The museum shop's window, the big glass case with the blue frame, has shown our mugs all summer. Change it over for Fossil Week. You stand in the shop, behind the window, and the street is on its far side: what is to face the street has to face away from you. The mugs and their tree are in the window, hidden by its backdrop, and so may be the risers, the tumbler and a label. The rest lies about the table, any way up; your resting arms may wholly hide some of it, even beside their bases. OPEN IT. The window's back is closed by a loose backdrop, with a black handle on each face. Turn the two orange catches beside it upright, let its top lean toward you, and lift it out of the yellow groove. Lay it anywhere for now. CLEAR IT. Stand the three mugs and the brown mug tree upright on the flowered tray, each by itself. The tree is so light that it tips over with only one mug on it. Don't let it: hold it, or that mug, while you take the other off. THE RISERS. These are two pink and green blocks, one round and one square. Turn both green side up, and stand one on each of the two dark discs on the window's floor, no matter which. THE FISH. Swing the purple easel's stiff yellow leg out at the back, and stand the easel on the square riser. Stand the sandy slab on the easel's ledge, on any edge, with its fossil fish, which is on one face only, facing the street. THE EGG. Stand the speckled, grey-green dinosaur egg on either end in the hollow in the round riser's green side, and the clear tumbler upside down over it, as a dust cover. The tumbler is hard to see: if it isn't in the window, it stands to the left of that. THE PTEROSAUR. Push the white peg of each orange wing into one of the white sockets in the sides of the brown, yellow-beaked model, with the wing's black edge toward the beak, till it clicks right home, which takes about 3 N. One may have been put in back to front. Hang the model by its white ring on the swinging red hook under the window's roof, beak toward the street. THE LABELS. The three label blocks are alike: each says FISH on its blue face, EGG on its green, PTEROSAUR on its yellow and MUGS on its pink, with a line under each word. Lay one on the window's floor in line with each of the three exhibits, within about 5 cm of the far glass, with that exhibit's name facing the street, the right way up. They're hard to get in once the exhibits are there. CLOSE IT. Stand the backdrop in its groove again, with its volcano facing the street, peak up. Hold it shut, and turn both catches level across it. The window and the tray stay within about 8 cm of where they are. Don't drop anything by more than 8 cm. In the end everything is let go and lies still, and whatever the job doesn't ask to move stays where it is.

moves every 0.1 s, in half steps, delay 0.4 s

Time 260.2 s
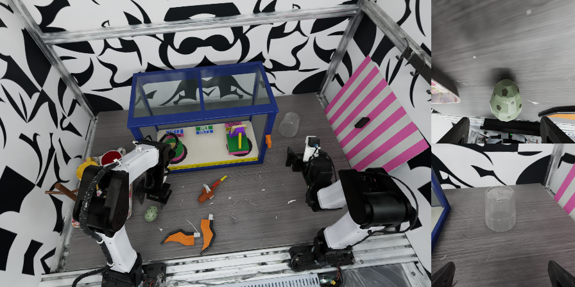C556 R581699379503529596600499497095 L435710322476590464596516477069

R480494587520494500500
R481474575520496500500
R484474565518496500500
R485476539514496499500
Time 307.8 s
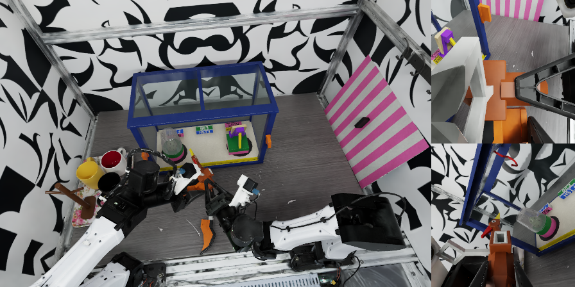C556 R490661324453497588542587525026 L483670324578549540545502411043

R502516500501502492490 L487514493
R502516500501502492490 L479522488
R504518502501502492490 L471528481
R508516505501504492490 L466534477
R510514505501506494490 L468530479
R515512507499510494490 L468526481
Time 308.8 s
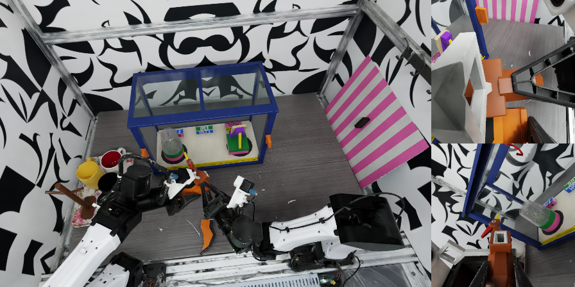C556 R487661322447497585541587529026 L479670321581545538541504409043

R530512523498520496490 L482518496495492508490
R530512523498520496490 L484518497495492508490
R530512525498520496490 L484518497495492506490
R530512525498520496490 L484518497495492506490
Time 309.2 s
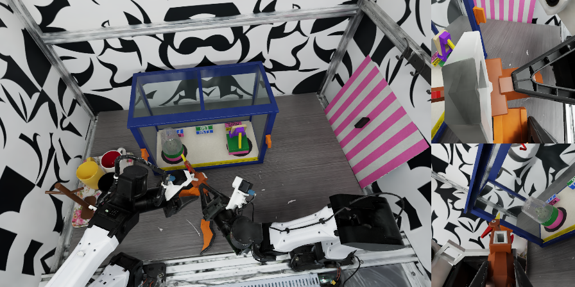C556 R486661321445497584540587530026 L478670320581545537540503408043

R532512525498520496490 L484518497495492506490
R534512527498522496490 L488518499495494506490
R536512527498524496490 L490518501495494506490
R538512529498526496490 L492518503495496506490
R538512529498526496490 L494518503496496504490
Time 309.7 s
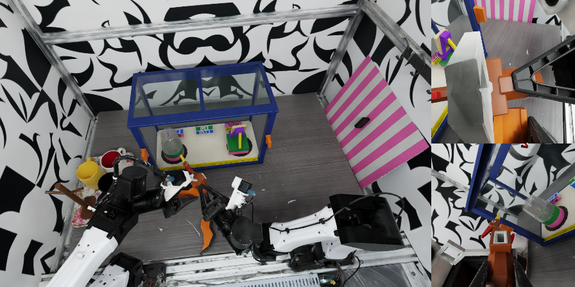C556 R485661321444497583540587530026 L478670319581545538541503409043

R538510529498526496490 L494516503496496504490
R540508530498526496490 L494514503498496504490
R540506530498526498490 L496510504
R540504530498526498490 L496508504
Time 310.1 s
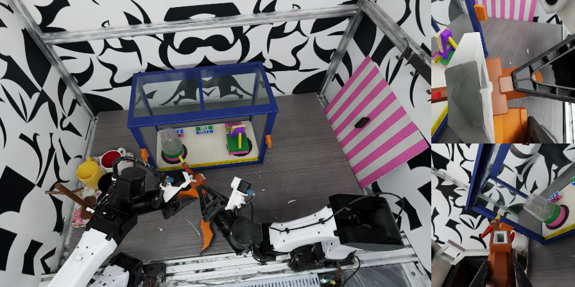C556 R485662320443497582540586531026 L477670319580546538541504409043

R540502530498526500490 L496506504
R540502530498526500490 L498504504
R540502530500526500490 L498504504
R540500530500526502490 L498502502
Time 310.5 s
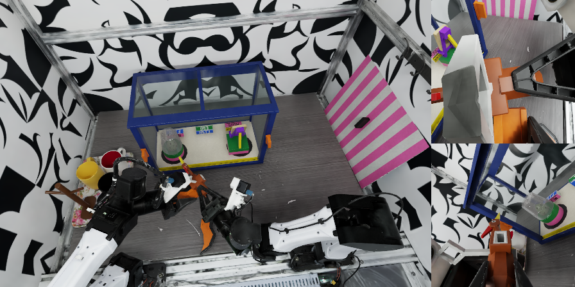C556 R484662320443498582541586531026 L477671319580547538541503409043

R540500530500526502490
R500500500500500500490 L500500500
hold
hold
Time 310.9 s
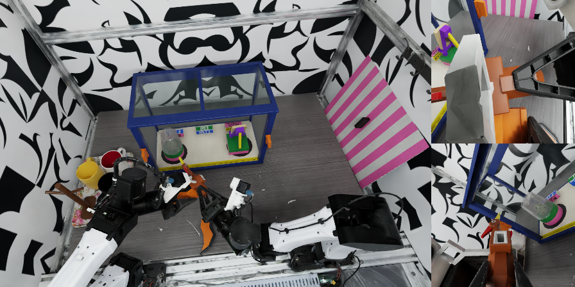C556 R484663320443499582542586531026 L477672319579547538542503409043

R506496503 L504496500
R506494505 L504496500
R506494505 L504496500
R506494505 L508500501
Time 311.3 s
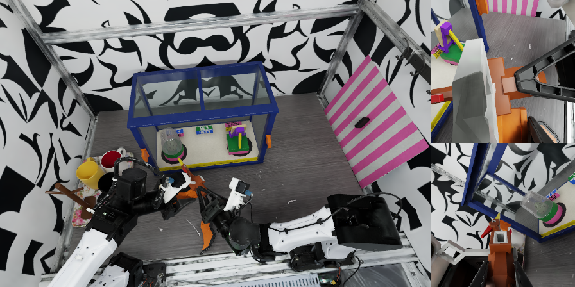C556 R484664320442499582543585531026 L476673319578549539543503410043

R506494505 L510506501502504498490
R506494505 L510512501
R504494502 L510520503
R504492502 L500524496
R502490502 L491530491
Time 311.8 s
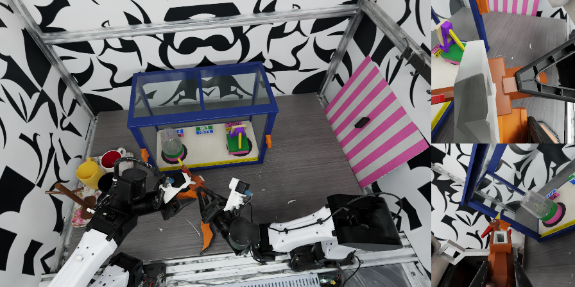C556 R484664320442500582543585531026 L476673319578548540543504410043

R500486502499500508490 L481532484
R500486502499500508490 L476534478494502499490
R500486502499502508490 L478534472492506501490
R502488502499502506490 L481536468490506501490
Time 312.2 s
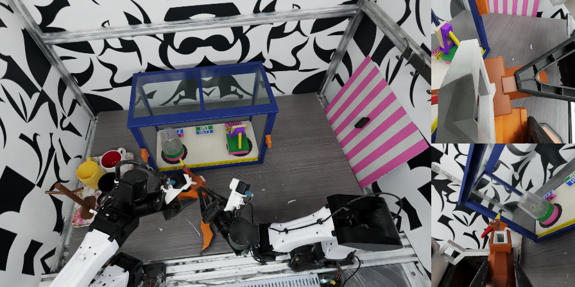C556 R484665320443501582545584531026 L476674320579546541543506410043

R504490504499504506490 L487534469486508503490
R504492504 L491536467484508503490
R500492502 L499534468482510500490
R493484493501494508490 L503540468478510502490
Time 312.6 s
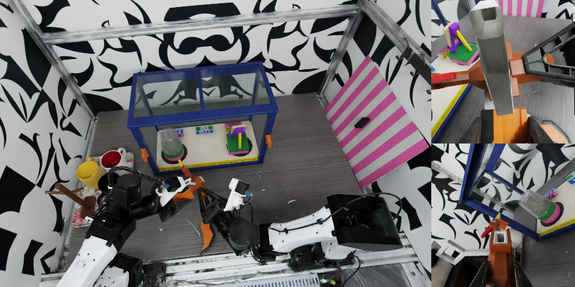C556 R484664320442500581543585531026 L472675320578544545545509411043

R489480491501492510490 L503546470476508504490
R489480491501492510490 L503548470476508504490
R489482491501492508490 L502548472476508504490
R491484491501494506490 L502548472474506504490
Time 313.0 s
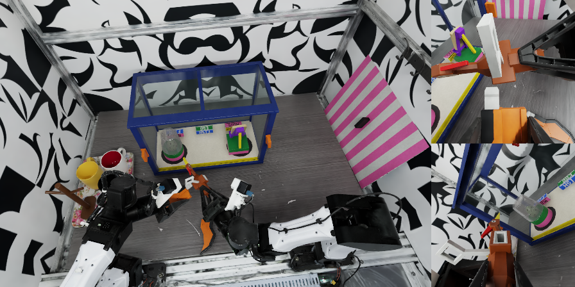C556 R486666322447502584548583528026 L471674319578541546545513412042

R493488493500494504490 L500546472476506504490
R494490497 L498538476480504504490
R498492500 L500530482484502503490
R498492500 L499518490488500503490
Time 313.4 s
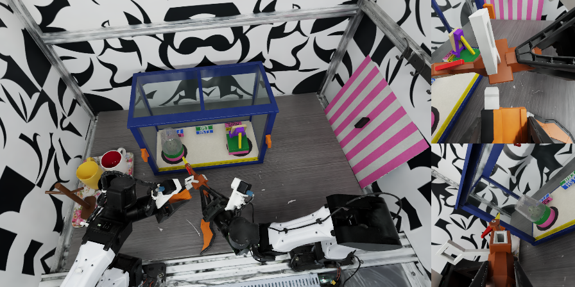C556 R485665321445500584545584529026 L471674318579541545544512411042

R500492498 L499510494494500501490
R500492500
R502492500
R500494502 L502496502
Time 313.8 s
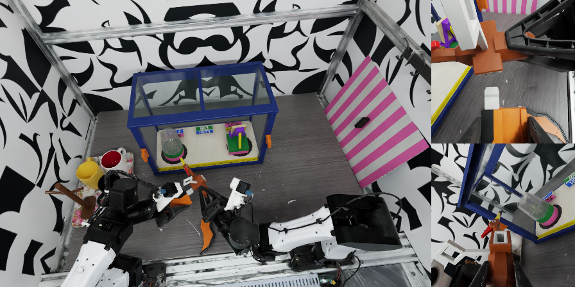C556 R485665321444500583544584530026 L471679316579546540542506410042

L502496502
L500496502
L500496504
L500496502
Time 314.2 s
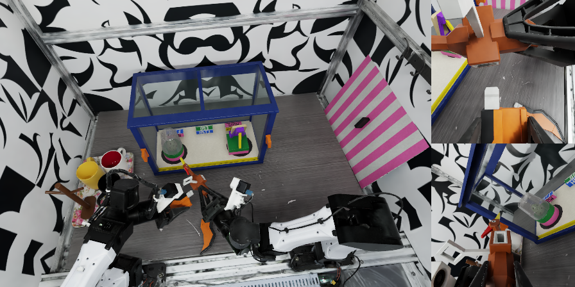C556 R485664321444500583544585530026 L471679315579547539542504409042

L500496502
L500496502
hold
R509504511504502478490
R518508520508504455490
R535486533512504431490
R551468543513502415490
R557456541511498415490 L515486513507500491490
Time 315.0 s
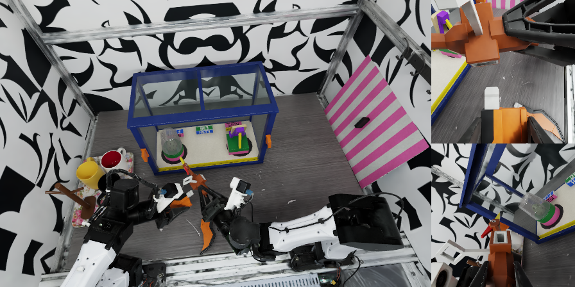C556 R485664321444501583545584530026 L471679315579547539542504409042

R557462535509496416490 L528472527514498479490
R542482524506494432490 L543466532517498465490
R531494517505496448490 L554466529516500455490
R517512508501496464490 L556464529512498449490
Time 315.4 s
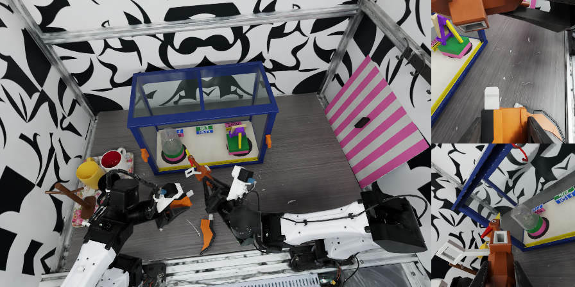C556 R491652327448510585565569532026 L471679316579546540543505410042

R510516503500496476490 L554454531511496445490
R504514500501498484490 L551438533509490443490
R504506502501498490490 L547426534509486441490
L528440523507480444490
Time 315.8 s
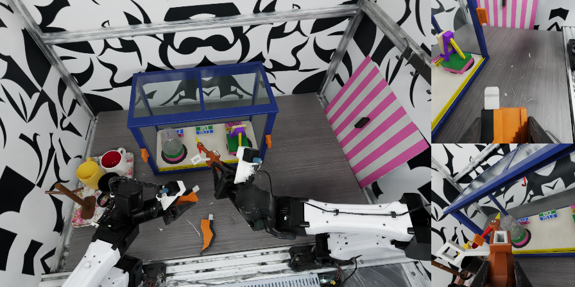C556 R496646331450519584578552535026 L478678319586530541542503409042

R502496502 L507458511506476448490
R502494502 L496468504502478458490
R502494502 L494470503499480466490
R502496502 L502440518500482474490
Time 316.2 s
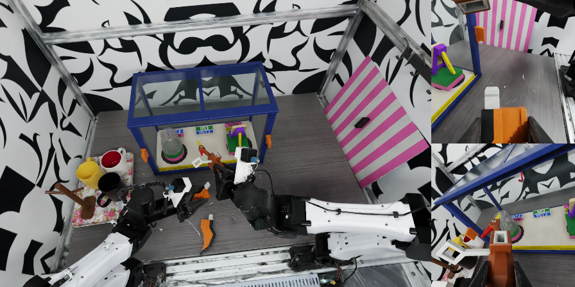C556 R497649331450523584581546536026 L488677321591512541542490410042

L509428531498484482490
L511422537499488488490
L511424539503490490490
L506462529498492496490
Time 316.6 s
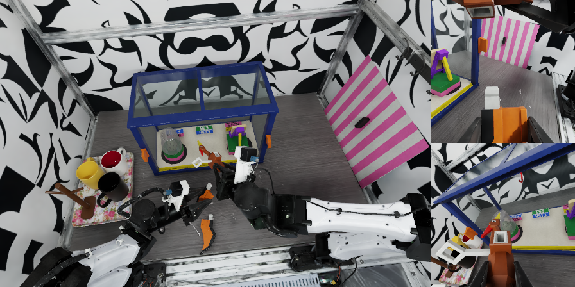C556 R497648331450523584581546536026 L489676320589499546545482413042

L500494518494492499490
L497504514492494501490
L497502512494494501490
L497498512496494500490
